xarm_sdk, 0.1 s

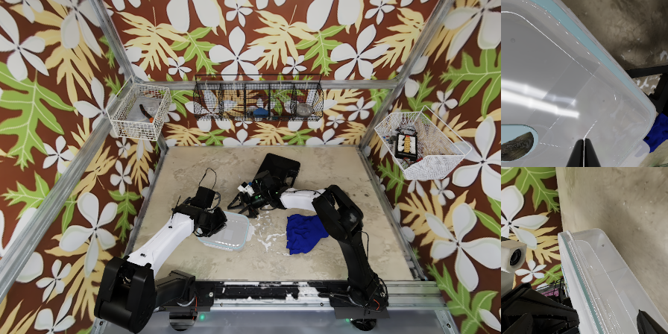R 292 140 76, -25 90 -37, 2 -38 -93, 84. L 230 180 80, 21 -39 -90, 46 -77 45, 0. Camera -104 63 864, 63 1 -78, 0 -100 -1
right.set_servo_cartesian([292.0, 140.4, 76.2, -111.8, 4.3, 13.7])
right.set_gripper_position(772)
left.set_servo_cartesian([229.7, 180.0, 79.9, 153.5, 0.9, 30.4])
left.set_gripper_position(0)

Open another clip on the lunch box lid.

right.set_servo_cartesian([290.4, 145.2, 99.5, -108.9, 1.6, 15.3])
right.set_gripper_position(767)
left.set_servo_cartesian([206.1, 194.5, 64.8, 157.0, 2.3, 30.7])
